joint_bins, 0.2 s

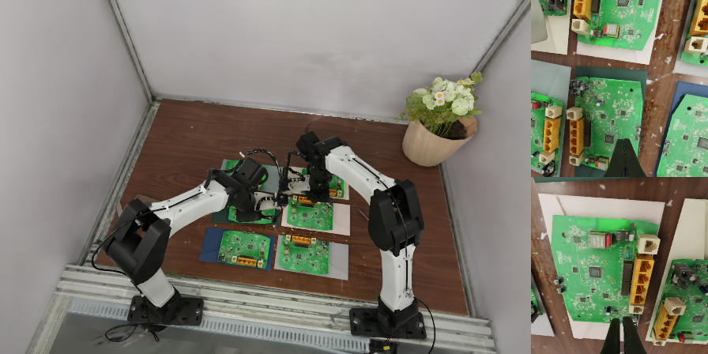R joints 29 120 99 -68 1 -58, 345 -108 65, -3 -3 -100, 100 -3 -3, 5. L joints -37 94 64 -38 6 50, 288 72 80, 22 -30 -93, -98 -8 -21, 2. Camera -149 36 959, 54 2 -84, 5 -100 2

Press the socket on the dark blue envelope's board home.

135 126 127 127 128 129 10 150 122 122 116 145 135 6
